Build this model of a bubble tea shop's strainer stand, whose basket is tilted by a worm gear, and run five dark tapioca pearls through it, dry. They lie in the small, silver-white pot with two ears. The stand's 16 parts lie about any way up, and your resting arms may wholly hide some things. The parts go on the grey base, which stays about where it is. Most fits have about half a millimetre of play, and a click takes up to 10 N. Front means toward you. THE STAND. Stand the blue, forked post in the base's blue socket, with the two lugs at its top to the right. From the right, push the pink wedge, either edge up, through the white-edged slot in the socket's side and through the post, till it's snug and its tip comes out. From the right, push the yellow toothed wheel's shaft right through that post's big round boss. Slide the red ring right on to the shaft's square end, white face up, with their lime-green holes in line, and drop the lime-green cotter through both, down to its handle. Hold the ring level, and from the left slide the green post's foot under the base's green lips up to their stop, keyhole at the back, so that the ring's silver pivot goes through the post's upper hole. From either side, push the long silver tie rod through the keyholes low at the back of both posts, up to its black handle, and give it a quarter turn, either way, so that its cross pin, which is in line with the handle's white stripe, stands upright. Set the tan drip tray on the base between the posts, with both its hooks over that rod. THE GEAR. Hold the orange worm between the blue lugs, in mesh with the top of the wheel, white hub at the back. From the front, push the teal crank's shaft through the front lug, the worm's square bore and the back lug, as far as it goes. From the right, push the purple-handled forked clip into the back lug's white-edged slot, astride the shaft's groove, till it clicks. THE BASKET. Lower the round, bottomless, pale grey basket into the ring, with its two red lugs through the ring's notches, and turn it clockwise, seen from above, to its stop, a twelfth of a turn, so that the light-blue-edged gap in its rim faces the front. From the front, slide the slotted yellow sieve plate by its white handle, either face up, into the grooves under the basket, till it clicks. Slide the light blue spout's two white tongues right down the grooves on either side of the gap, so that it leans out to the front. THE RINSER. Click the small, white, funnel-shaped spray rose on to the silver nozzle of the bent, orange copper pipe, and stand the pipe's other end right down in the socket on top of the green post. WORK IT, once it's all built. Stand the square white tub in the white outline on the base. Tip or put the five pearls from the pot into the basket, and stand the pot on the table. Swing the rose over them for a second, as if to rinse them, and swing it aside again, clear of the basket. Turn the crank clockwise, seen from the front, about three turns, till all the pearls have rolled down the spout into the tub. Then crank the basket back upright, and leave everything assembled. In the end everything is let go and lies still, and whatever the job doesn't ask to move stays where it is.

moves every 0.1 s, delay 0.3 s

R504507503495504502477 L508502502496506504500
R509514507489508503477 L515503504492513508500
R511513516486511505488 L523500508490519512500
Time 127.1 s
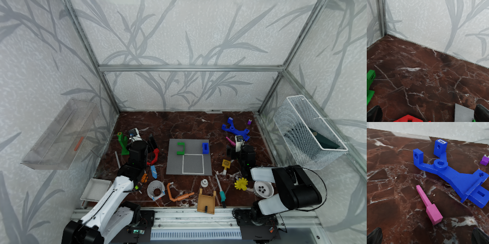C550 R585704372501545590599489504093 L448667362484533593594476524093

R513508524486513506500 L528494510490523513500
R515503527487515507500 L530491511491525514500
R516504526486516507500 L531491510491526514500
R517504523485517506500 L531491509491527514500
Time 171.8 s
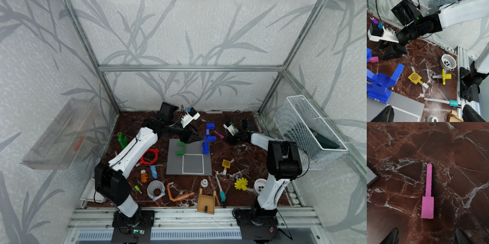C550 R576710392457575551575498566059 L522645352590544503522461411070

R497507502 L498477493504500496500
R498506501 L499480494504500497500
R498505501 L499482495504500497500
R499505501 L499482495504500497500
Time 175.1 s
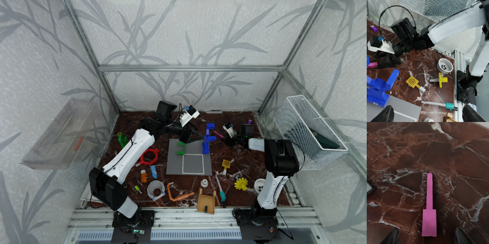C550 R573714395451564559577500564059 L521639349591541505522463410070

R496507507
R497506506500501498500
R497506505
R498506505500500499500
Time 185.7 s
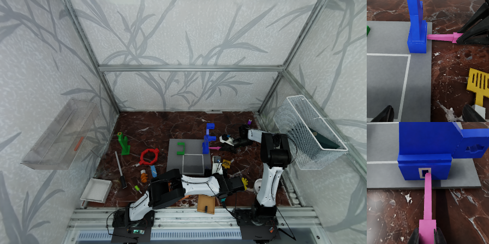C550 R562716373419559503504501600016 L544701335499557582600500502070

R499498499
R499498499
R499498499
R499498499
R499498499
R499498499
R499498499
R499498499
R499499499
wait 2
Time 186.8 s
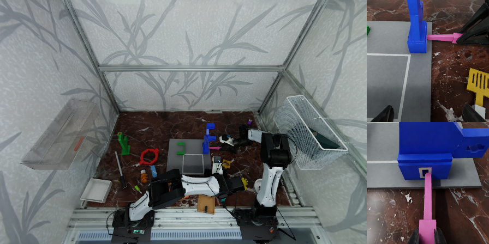C550 R562716373419559503504501600016 L544701335499557582600500502070

hold
R496499501
R493500502
R492500502501501500490
R489500503
R500500500500500500490
R500500500500500500490
R500500500
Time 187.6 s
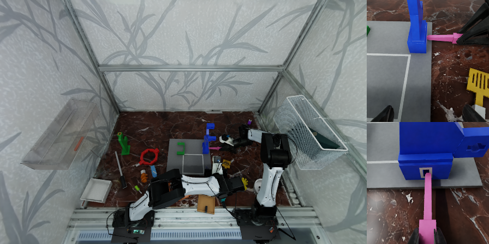C550 R562716373420560502505502600016 L544701335499557582600500502070

hold
R506500500500499502490
R510500501
R514500502502499503490
R517502503501500503490
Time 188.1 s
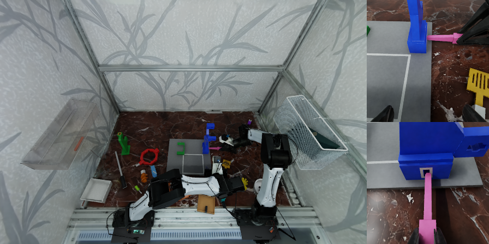C550 R562716372420561502505503600016 L544701335499557582600500502070

R516505502500500503490
R514506503
R513508506
R511510507
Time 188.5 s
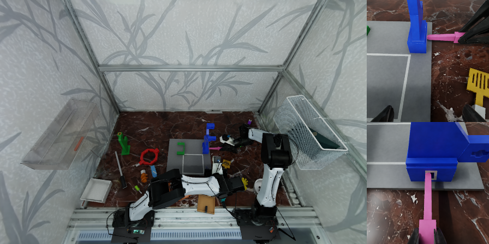C550 R562714372420560501502501600016 L544701335499557582600500502070

R510510508500503501490
R510510509500504501490
R509511509500504500490
R508511509500504500490
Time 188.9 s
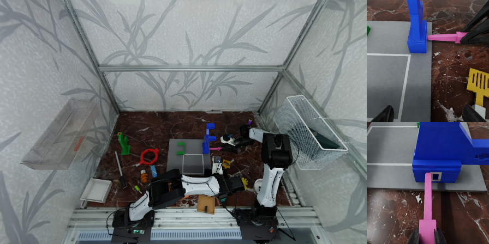C550 R563713370419558499500501600016 L544701335499557582600500502070

R508511509500504500490
R507511509500504500490
R506511508500504500490
R506511508500503500490
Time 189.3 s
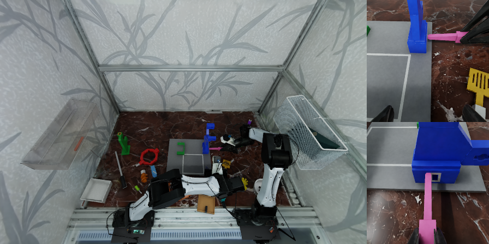C550 R562713370419558499500501600016 L544701335499557582600500502070

R506511508500503500490
R506511508500503500490
R506511508500504500490
R506511508500504500490
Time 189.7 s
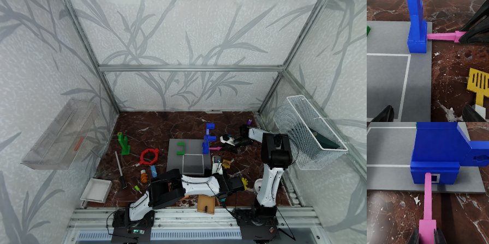C550 R562713371419558499500501600016 L544701335499557582600500502070

R507511508500503500490
R506511508501503500490
R506511508
R506510507
R506509503
R505506501
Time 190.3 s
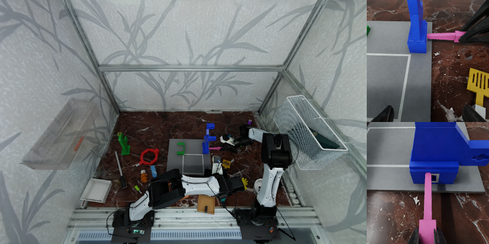C550 R562713371419558500501501600016 L544701335499557582600500502070

R504502500
R503500500
R502500499
hold
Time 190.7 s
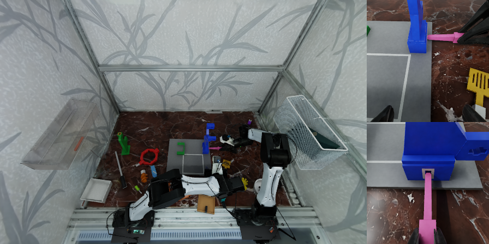C550 R562715373419558501502500600016 L544701335499557582600500502070

hold
hold
R499500499499500500490
R499500499498500500490
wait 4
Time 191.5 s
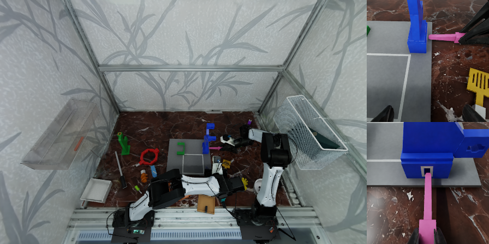C550 R563716373419558502503501600016 L544701335499557582600500502070

hold
hold
R500499502
R500498502
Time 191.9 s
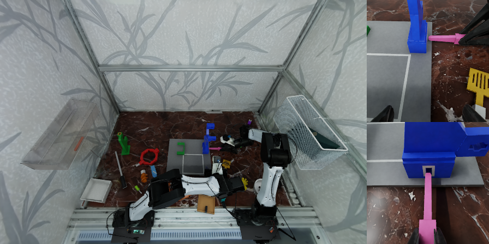C550 R563716372419558501503503600016 L544701335499557582600500502070

R500499502
hold
hold
hold
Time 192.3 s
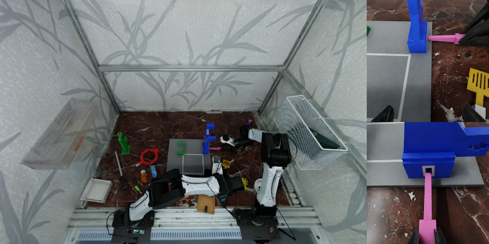C550 R563716372419558501503503600016 L544701335499557582600500502070

R497499501
R494499501
R494499501
R495499501
R496499501
R498499501
R498499501
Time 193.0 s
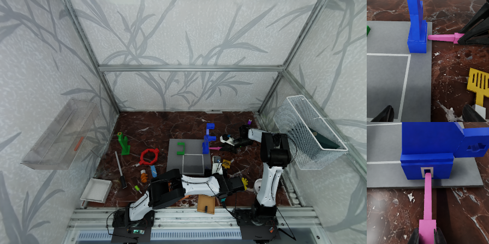C550 R562716372419558501504504600016 L544701335499557582600500502070

R498499501
R498499500
hold
hold
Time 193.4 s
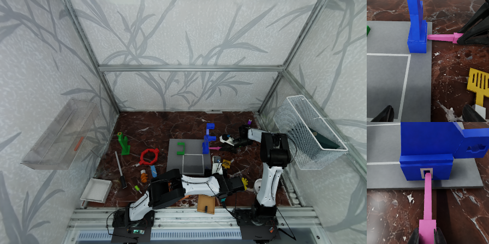C550 R562716373419558501504504600016 L544701335499557582600500502070

R498499499
R498500499
R498499498
R499499498
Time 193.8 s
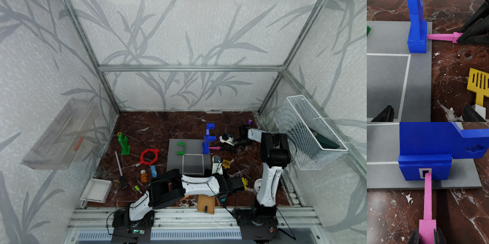C550 R562716373419558501504503600016 L544701335499557582600500502070

R499499498
R499498498
R499498498
R499498498
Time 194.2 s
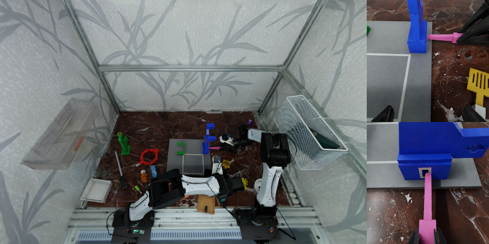C550 R562716373419558502504502600016 L544701335499557582600500502070

R499498498
R499498499
R499498499
R499498499
R499498499
R499499499
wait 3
R496499500
R494500502500501501490
R494500502
R491500502
R488500503
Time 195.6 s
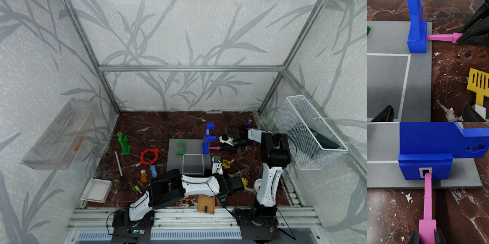C550 R562716373419559502504502600016 L544701335499557582600500502070

R488500503
R500500500500500500490
hold
R500500500
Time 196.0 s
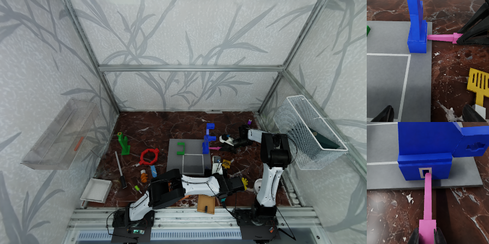C550 R562716373420559502506504600016 L544701335499557582600500502070

hold
R505500500
R510501500501498501490
R513501501502497502490
R516502504503498501490
R515505503
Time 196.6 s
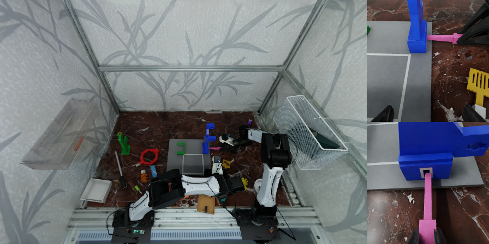C550 R562716372420560502506505600016 L544701335499557582600500502070

R514508504
R513509507
R511509508
R510510509
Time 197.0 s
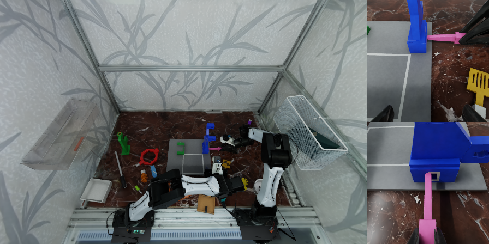C550 R562714370419558499501504600016 L544701335499557582600500502070

R509510509
R507510508
R505509508
R504509508
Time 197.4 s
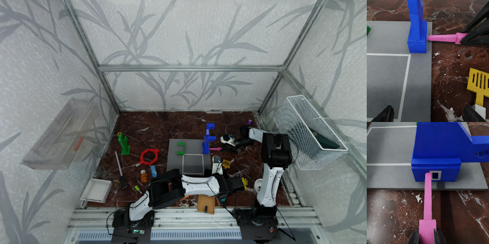C550 R563713370418558499501504600016 L544701335499557582600500502070

R503509508
R503509508
R502509508
R501509507
R502509506
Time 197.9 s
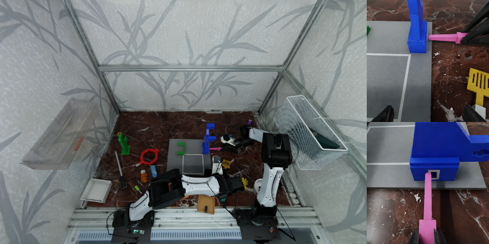C550 R563714371418558499501503600016 L544701335499557582600500502070

R503509506
R504509506
R504509505
R504509505
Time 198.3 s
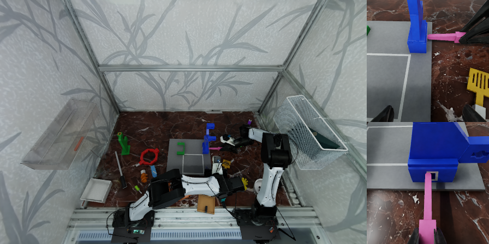C550 R562714371419558500501503600016 L544701335499557582600500502070

R504509504
R503507503
R502504502
R502501501
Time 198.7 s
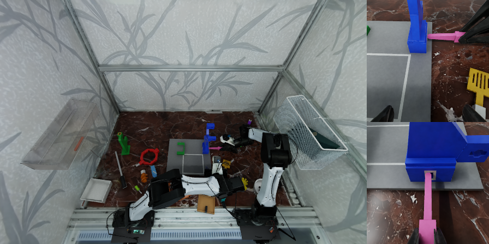C550 R562714372419558500502502600016 L544701335499557582600500502070

hold
hold
hold
hold
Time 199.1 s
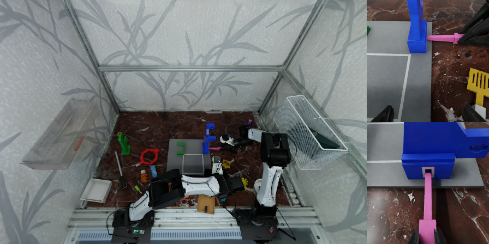C550 R562716372419558501503502600016 L544701335499557582600500502070

R497500500
R494500500
R493500500
R495500500
R495500498
R496500498
R496500497
R496500497
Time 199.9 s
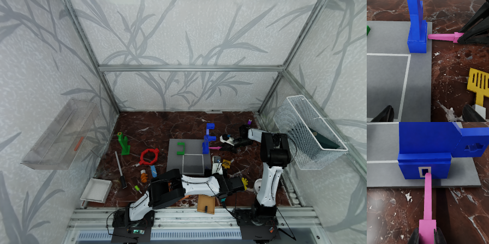C550 R562716373419558502504502600016 L544701335499557582600500502070

R496500497
R498499498
R498499498
R498498498
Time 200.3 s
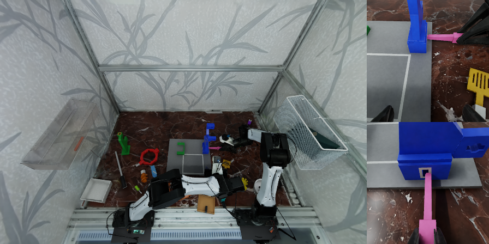C550 R562716373419558501504503600016 L544701335499557582600500502070

R498498499
R498498499
R498498499
R498498499
R498498499
R498498499
R498498499
R498498499
R498499499
R499499499
R499499499
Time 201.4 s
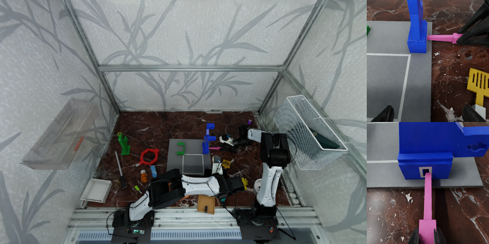C550 R562716373419559502504502600016 L544701335499557582600500502070

R499499499
R499499499
R499499499
R499499499
hold
R496499500
R493499501
R492499502
R489499502
R500500500500500500490
hold
R500500500
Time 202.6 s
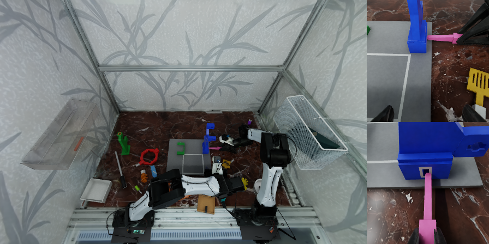C550 R562716373419559502504503600016 L544701335499557582600500502070

R501500500
R502500500
hold
R507499500
R512498500
R515497500501499502490
R518497503
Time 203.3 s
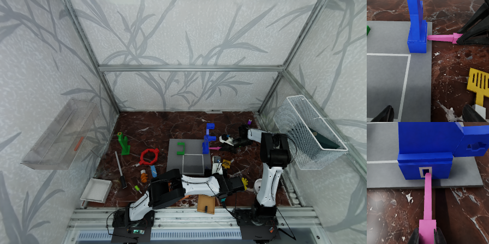C550 R562716373420559501504503600016 L544701335499557582600500502070

R518497502
R516499506
R516500510502503500490
R514501511502503499490
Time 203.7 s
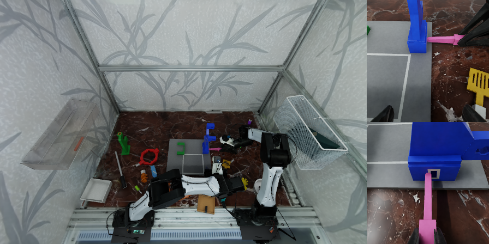C550 R562715370419558498500504600016 L544701335499557582600500502070

R513501512502503499490
R512502512502504499490
R512502512502504499490
R511502513503504499490
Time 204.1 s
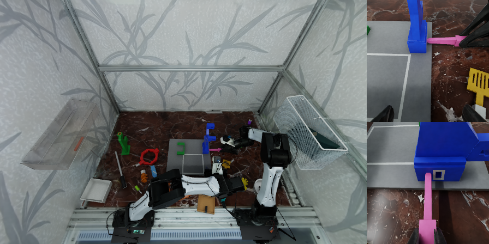C550 R562714369418557497500505600016 L544701335499557582600500502070

R511502513503504499490
R509502513503504499490
R508502512502504499490
R508502512502504499490
R508502512502504499490
R508502512503504499490
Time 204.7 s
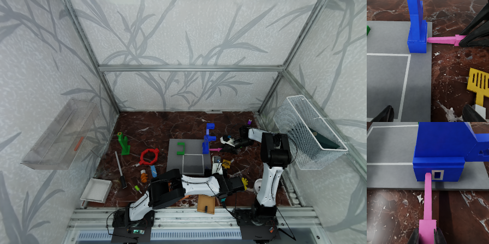C550 R562714370418557497500504600016 L544701335499557582600500502070

R508502512503503499490
R508502512503503499490
R508502511503503499490
R508502511503503499490
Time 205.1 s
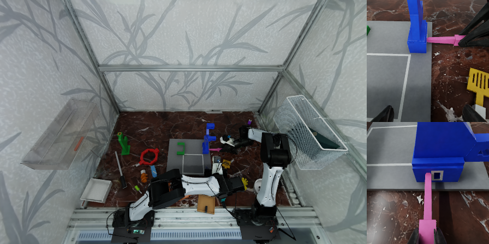C550 R562714370418557497500505600016 L544701335499557582600500502070

R508502511503503499490
R507502509502502499490
R506501506
R505502504
R504503501
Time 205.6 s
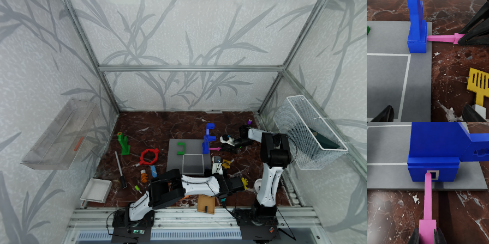C550 R562715371418558499501503600016 L544701335499557582600500502070

R503504499
R501504498
R500504498
R500504498
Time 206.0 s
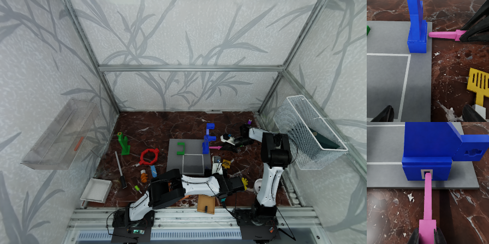C550 R563714373418558501502501600016 L544701335499557582600500502070

R500503498
hold
hold
hold
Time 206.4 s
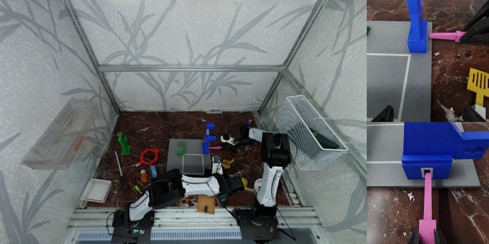C550 R563715373418558501502502600016 L544701335499557582600500502070

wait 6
R498500501
R497500502
R495499501
R494499501
R494499501
R495499501
R497499501
R498499501
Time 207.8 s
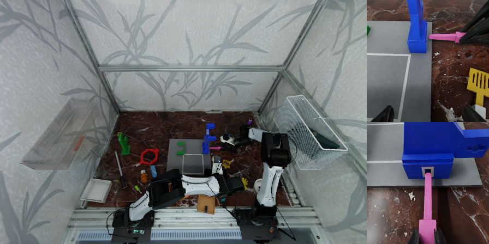C550 R563715372419558500502503600016 L544701335499557582600500502070

hold
hold
hold
hold
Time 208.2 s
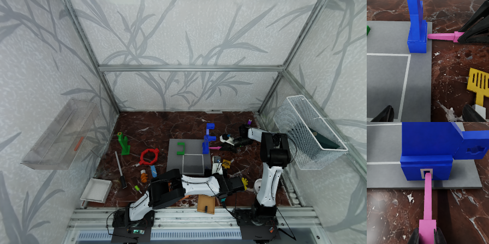C550 R562715373419558500503503600016 L544701335499557582600500502070

R500498499
R500498500
R500497500
R500497501
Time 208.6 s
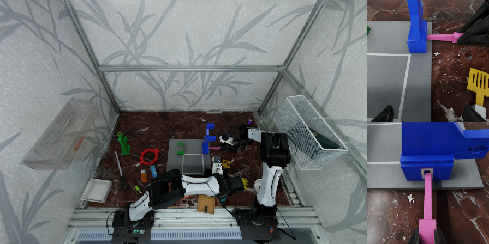C550 R562716373419558500503503600016 L544701335499557582600500502070

R500497501
R500497501
R500497501
R500497501
R500498501
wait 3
R497500501
R495500502
R492500502
R491499502
R493499503
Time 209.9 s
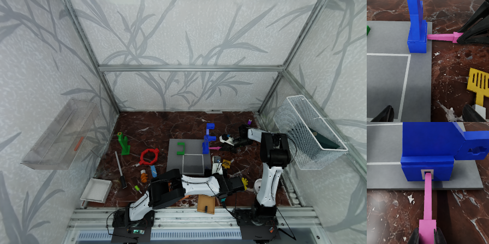C550 R562715373419558500503503600016 L544701335499557582600500502070

R493499503
R493500503
R494500503
R493500503
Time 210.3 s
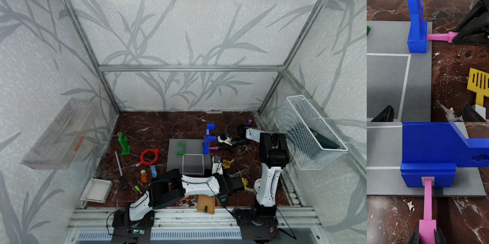C550 R559715373419559500502503600016 L544701335499557582600500502070

R493500503
R494500503
R493500503501502501490
R493500503
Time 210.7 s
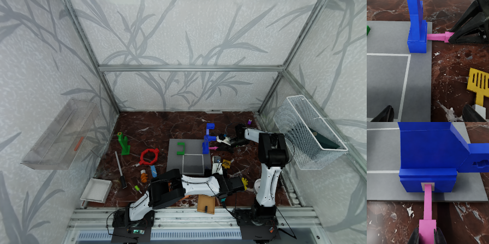C550 R557715373419559499502503600016 L544701335499557582600500502070

R494500503
R493499503
R492499503
R494499503
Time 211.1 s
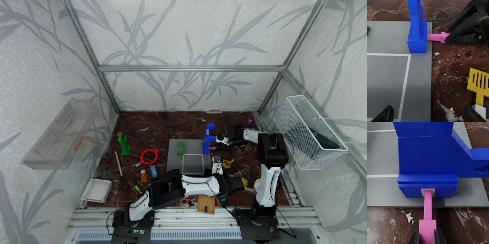C550 R555715373419559500502503600016 L544701335499557582600500502070

R493499502
R492499502
R494499502
R496499502
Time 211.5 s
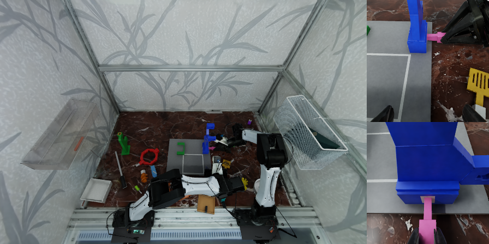C550 R553715373419559500503503600016 L544701335499557582600500502070

R498499502
R499499501
R499499502
R499499502
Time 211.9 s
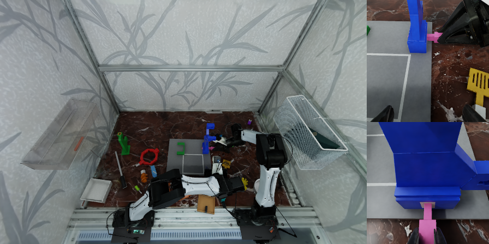C550 R551715373419559500503503600016 L544701335499557582600500502070

R499499502
R499499502
hold
R492495497500497504490
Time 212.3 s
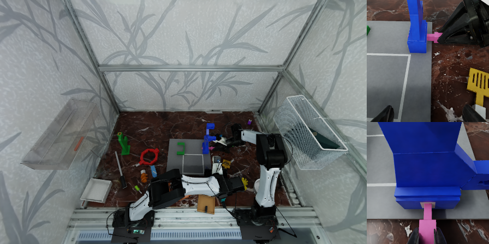C550 R551715372419559501503503600016 L544701335499557582600500502070

R485491492500495507490
R480488492500495509490
R476485492501494510490
R479486492499495510490
R479486492499495510490
R479487493499496509490
R479488493499496508490
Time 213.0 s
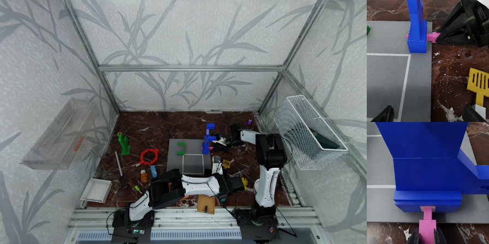C550 R550715373419559501502502600016 L544701335499557582600500502070

R482490494499497507490
R486492494498497506490
R488494495498498504490
R491495496499498503490
R493496498499499503490
